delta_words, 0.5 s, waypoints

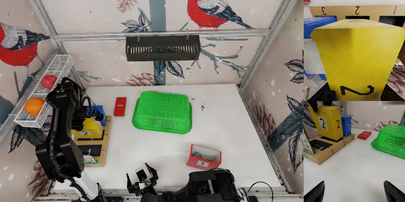R -87 806 239, -49 16 86, 87 0 50, 90. L -373 707 441, -18 98 12, 1 12 -99, 70. Camera 894, -2 78 63, 100 3 0

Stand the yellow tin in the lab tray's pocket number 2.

R open 1 L right 3 down 11 near 10 tipaway 0 close 41
